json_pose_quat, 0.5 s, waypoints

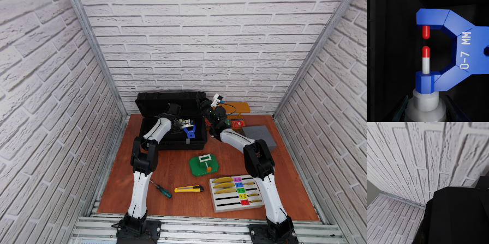R 610 28 311, 81 50 30, 33 3 -94, 7. L 552 140 95, 47 -22 -85, -88 -16 -45, 46. Camera -91 82 894, 65 3 -76, 3 -100 -2
{"right": {"position": [0.610, 0.028, 0.311], "rotation": [0.672, -0.537, 0.250, -0.444], "gripper": 0.007}, "left": {"position": [0.552, 0.140, 0.095], "rotation": [0.081, -0.717, 0.643, -0.258], "gripper": 0.046}}

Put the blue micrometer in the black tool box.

{"right": {"rotation": [0.672, -0.538, 0.249, -0.444], "gripper": 0.006}, "left": {"position": [0.543, 0.138, 0.073], "rotation": [0.026, -0.734, 0.642, -0.219], "gripper": 0.000}}
